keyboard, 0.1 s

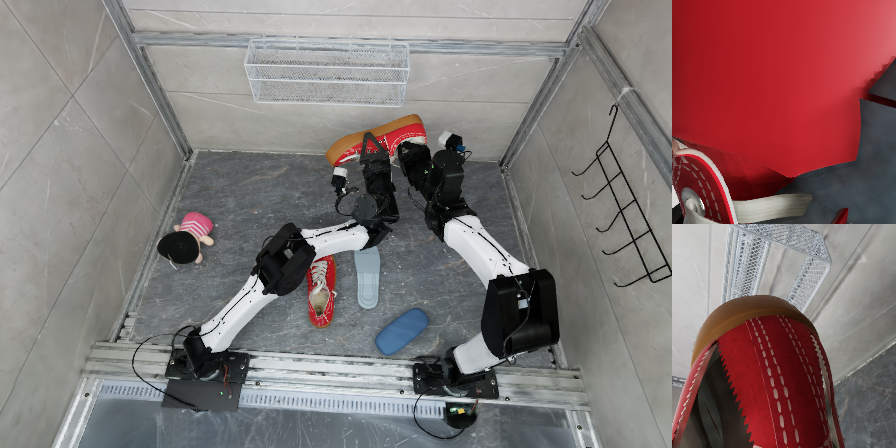R 161 608 639, -36 5 93, 33 94 8, 5. L 85 620 654, -20 -38 90, -17 -89 -41, 86. Camera 938, 0 83 56, 100 0 0

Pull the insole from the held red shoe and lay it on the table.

R> x5 L> x41
